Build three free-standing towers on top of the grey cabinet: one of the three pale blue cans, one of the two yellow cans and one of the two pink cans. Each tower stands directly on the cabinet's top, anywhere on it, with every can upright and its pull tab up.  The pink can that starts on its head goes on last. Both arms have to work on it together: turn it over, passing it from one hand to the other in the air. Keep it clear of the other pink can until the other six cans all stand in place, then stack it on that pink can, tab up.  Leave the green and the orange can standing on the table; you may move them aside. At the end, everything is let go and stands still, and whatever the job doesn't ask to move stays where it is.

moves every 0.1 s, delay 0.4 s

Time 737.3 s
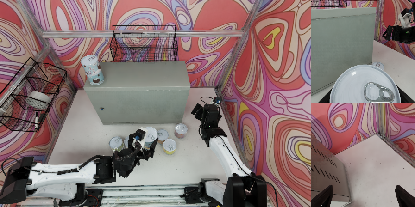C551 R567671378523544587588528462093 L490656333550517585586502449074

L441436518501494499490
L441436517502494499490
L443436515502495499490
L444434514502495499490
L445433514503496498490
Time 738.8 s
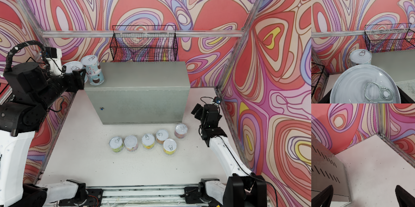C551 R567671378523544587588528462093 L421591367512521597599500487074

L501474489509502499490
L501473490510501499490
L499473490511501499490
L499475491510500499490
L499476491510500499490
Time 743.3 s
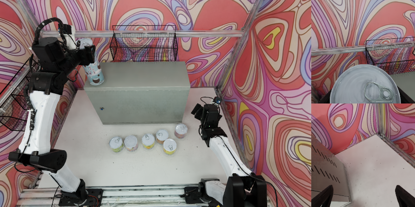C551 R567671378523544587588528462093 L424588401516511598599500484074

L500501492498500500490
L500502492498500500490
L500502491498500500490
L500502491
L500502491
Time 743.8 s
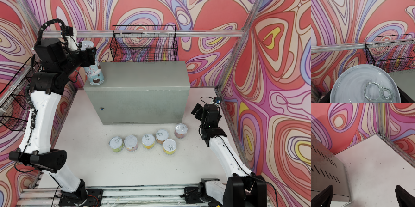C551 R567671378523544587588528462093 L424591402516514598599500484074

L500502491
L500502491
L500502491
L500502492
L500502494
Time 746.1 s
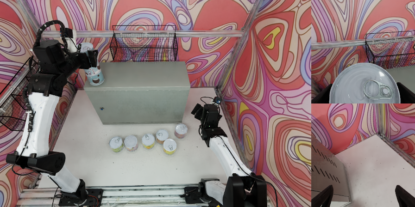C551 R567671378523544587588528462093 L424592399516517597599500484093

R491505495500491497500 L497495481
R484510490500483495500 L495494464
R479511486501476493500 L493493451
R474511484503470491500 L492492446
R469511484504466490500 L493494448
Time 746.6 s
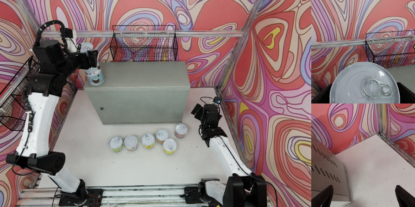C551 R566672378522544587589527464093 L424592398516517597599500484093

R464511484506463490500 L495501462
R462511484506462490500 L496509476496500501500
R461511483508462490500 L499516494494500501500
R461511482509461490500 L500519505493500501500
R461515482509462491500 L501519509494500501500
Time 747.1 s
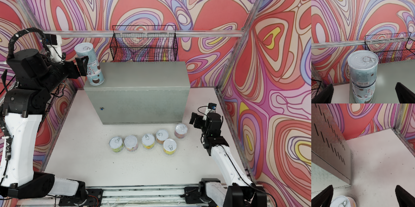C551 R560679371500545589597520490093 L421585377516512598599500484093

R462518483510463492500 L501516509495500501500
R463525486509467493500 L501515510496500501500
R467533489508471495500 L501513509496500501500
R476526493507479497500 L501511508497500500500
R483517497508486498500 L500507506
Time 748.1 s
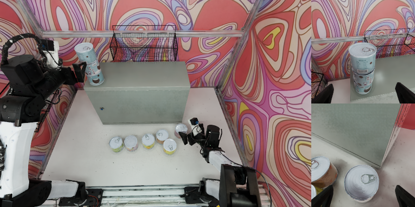C551 R541698362449541576584504554093 L420588373516517597599500484093

R495502496500497501500 L500497500
R496503496499497501500 L500497500
R497504496 L500497500
R498503497 L500497500
R499504498 L500497499
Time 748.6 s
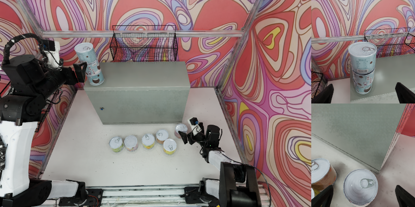C551 R540696363447537576583501556093 L420589373516517597599500484093

R500503499 L500497499
R500503499 L500497499
R501502499 L500498499
R500502499 L500498499
hold
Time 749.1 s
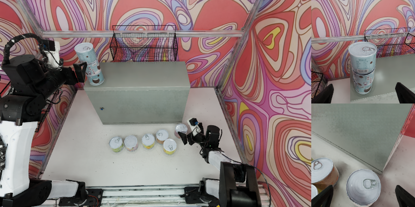C551 R539696362445537575581501558093 L420589373516517597599500484093

hold
hold
hold
hold
hold
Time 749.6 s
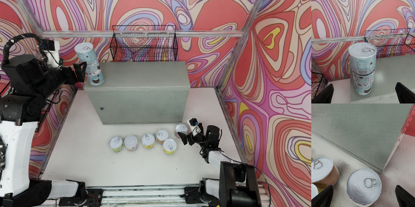C551 R539697362445537575581502558093 L420589373516516597599500484093

R497500506
R493501511
R489500516
R489494522503502500500
R493490526506503500500
R495490528507504500500
R499498523507504500500
R500503518507504500500
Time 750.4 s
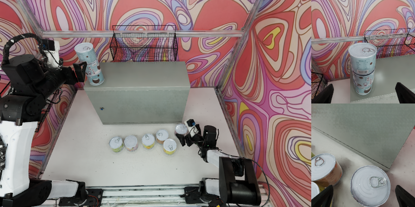C551 R536702362443542571579505561093 L420589373516516597599500484093

R502502513505504500500
R502503509505503500500
R502501508506502500500
R502505507505502500500
R502502506504502500500
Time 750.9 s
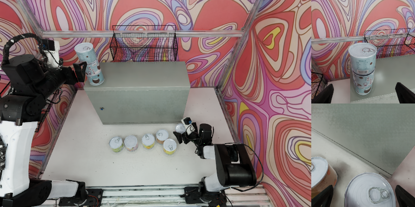C551 R533705367444541572580504560093 L420589373516516597599500484093

R502498507505502500500
R502497508506502500500
R502501507504502500500
R502503505503502500500
R502502506504502500500
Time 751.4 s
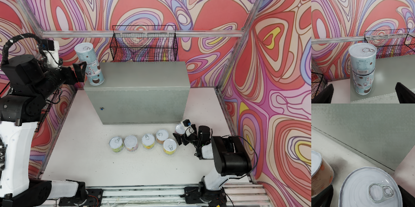C551 R533710367444541572580504560093 L420588373516516597599500484093

R502499506504502500500
R502497506504502500500
R502493506504502500500
R502494506504502500500
R502495505503502500500
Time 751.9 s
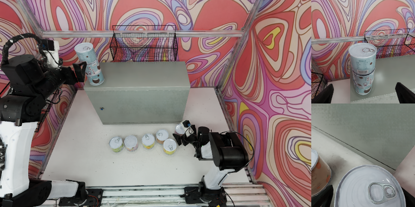C551 R533712367444540573580503560093 L420588373516516597599500484093

R502495505503502500500
R502497504
R501498503
hold
hold
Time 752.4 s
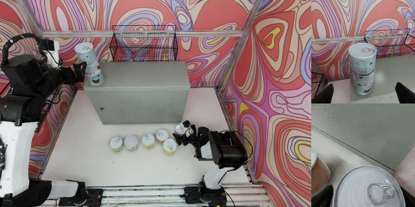C551 R533712368445539574580502559093 L420588373516516597599500484093

hold
hold
hold
R499500500500500500465
R500500500500500500465
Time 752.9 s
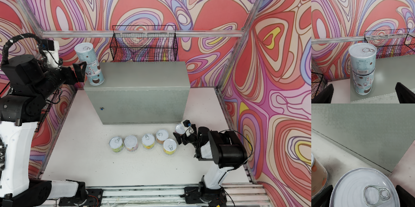C551 R534711369446538575581501558093 L420588373516516597599500484093

R500500500500500500482
R500500500500500500485
R500500500500500500485
R500500500500500500485
R500492500
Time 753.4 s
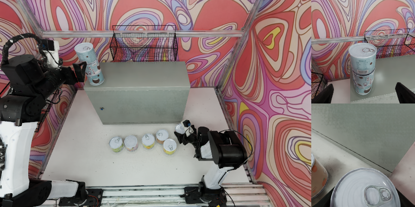C551 R534711369446538575581501558074 L420588373516516597599500484093

R500484500
R500470500
R500457501
R499444504503499501490
R498438507504499501490
R496433504
R493430499
R487422494501500501490
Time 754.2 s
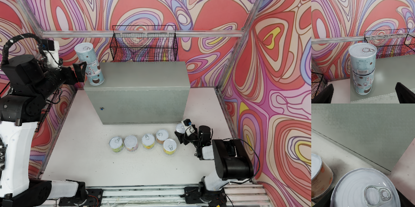C551 R534706367447540574582503557074 L420588373516516597599500484093

R482415491502502501490
R479412489502503502490
R480410489502504502490
R482409492502506502490
R483408494503507503490
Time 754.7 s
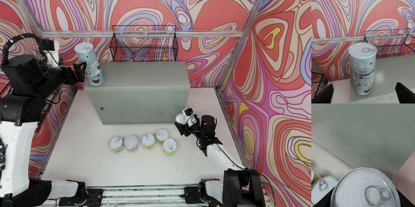C551 R531681368446537575581501558074 L420588373516516597599500484093

R482407498505508503490
R481408503505508503490
R480413511505508503490
R481415515505509503490
R482420520506509504490
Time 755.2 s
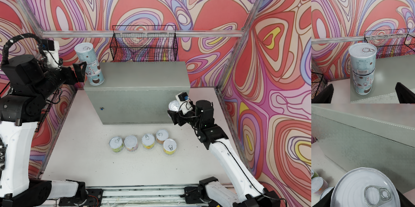C551 R519648366446535576581501558074 L420588373516516597599500484093

R482424524507508504490
R479442536508507504490
R475458548508506505490
R473475555508505505490
R472482557509503505490
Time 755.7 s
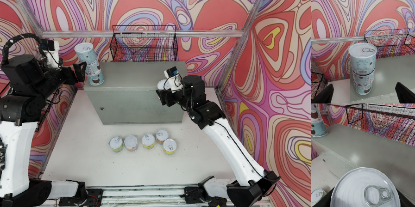C551 R505620373449533579584500554074 L420588373516516597599500484093

R479486545508502504490
R485483532509502505490
R496477514508502505490
R502481503506501503490
R504486500504501501490
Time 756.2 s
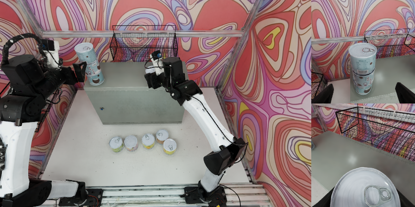C551 R492621395453537580586500551074 L420588373516516597599500484093

R504491500502501500490
R504496500501501499490
R504501500499501498490
R504500500
R504500500
R504500500
R504500500
R504500500
R504500500
R504500500
R503500500
R503500500
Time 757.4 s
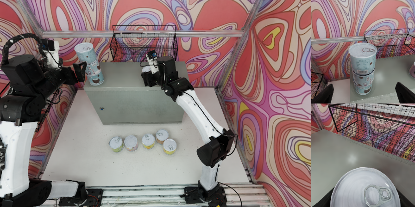C551 R489624401453537580586500550074 L420588373516516597599500484093

R503500501
R502500501
hold
hold
R501500500500500500520
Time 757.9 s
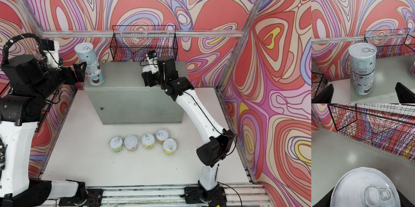C551 R489624401454538580587500550074 L420588373516516597599500484093

R500500500500500500520
R500499500501500500515
R498497500
R498496501
R498496501
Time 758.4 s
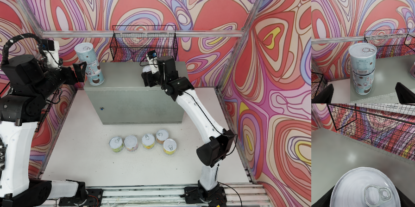C551 R490625401455539580587500549084 L420588373516516597599500484093

R504495491
R510494481
R520491463
R529477447503499503500
R534471437505500504500
R535475434506502504500
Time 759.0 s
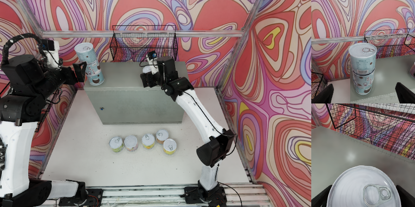C551 R490627401456541580587499549092 L420588373516516597599500484093

R528504442503505503500
R519531451500508501500
R512550460498511500500
R512554465497513501500
R514547468499515502500
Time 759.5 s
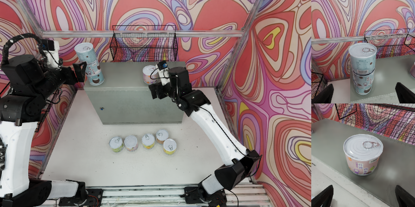C551 R502625380456541580588499548092 L420588373516516597599500484093

R517540469501516504500
R518536470502517505500
R518537471502517505500
R518539472501517504500
R518541473501517504500
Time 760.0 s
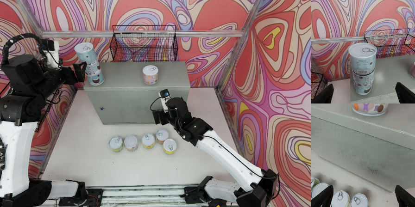C551 R506649362467549581591496541092 L420588373516516597599500484093

R518542473501517504500
R519542473500517504500
R519546473500517504500
R520551474500518504500
R519554481500516504500
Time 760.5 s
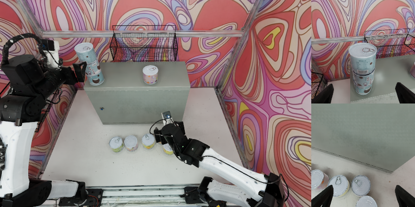C551 R510669348479550584596495528092 L420588373516516597599500484093

R518554489501515504500
R514540498502512504500
R508526502503508504500
R503508504504506505500
R503501503504504504500
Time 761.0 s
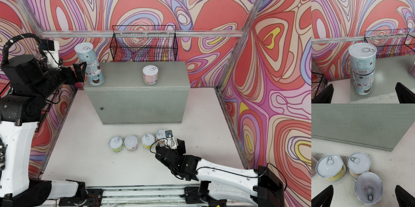C551 R514690337490553584599495515092 L420588373516516597599500484093

R505500502503504502500
R508502501502504500500
R509503500501504498500
R510504499501503498500
R509504499500502497500
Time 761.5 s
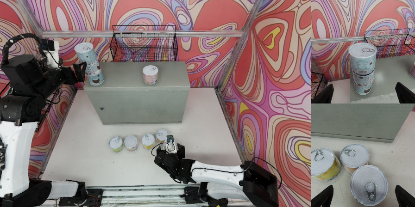C551 R515699337493552585600499509092 L420588373516516597599500484093

R507504499
R504500500
R502500499
hold
hold
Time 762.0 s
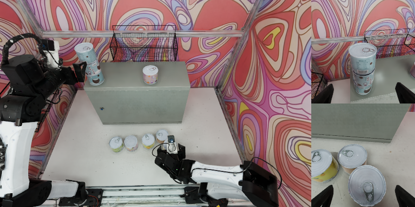C551 R516699337495551586600498507092 L420588373516516597599500484093

hold
hold
hold
hold
R499500504500499501500
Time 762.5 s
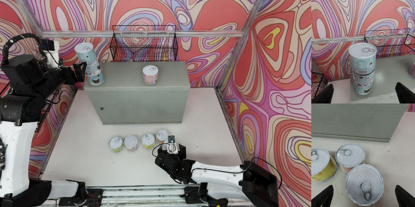C551 R517699337496551586600497507092 L420588373516516597599500484093

R499500508500498501500
R497500510500496501500
R495502510500494501500
R491502510499491501500
R489502510499491502500
R488501509499491502500
R487502508500490502500
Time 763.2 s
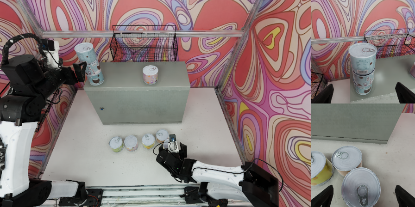C551 R519699339497551586600497505092 L420588373516516597599500484093

R488507506499491502500
R489511505499492502500
R489517503499493502500
R489520502500494502500
R489515501500495503500
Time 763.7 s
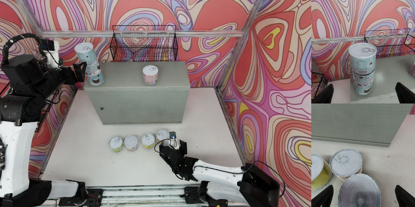C551 R519700343494551586599496510092 L420588373516516597599500484093

R489511502501495504500
R488507503501496505500
R489510502501496504500
R490508502500496504500
R491507502501496504500
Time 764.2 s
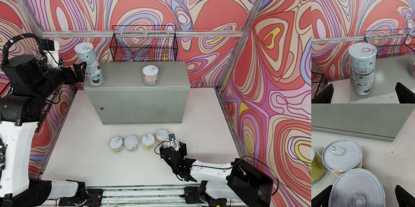C551 R519707343492553585599494512092 L420588373516516597599500484093

R490506502501496504500
R491508501500496503500
R492508501500496503500
R491506501500496503500
R492504501500496503500
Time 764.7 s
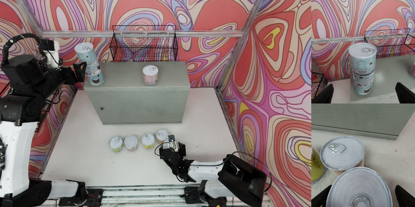C551 R518711343491552585599496513092 L420588373516516597599500484093

R492502501500497503500
R492501501500497503500
R493502500500497502500
R493502500499497502500
R493501500499497502500
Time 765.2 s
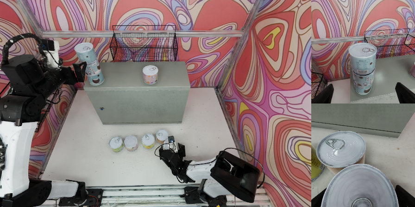C551 R518713343491551585599496513092 L420588373516516597599500484093

R494501500499497502500
R495501500
R497501500
hold
hold
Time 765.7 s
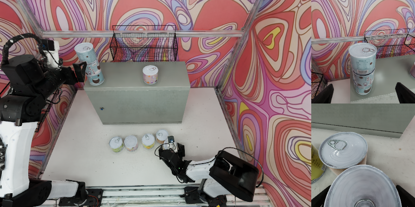C551 R517713343489551585599497514092 L420588373516516597599500484093

hold
hold
R501500500500500499465
R501500500500500499465
R501500500500500500482
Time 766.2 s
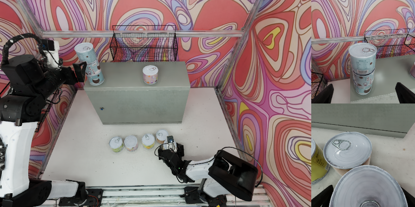C551 R516714343487551585599499516092 L420588373516516597599500484093

R501500500500500500485
R501500500500500500485
R501500500500500500485
R501493500
R501486500
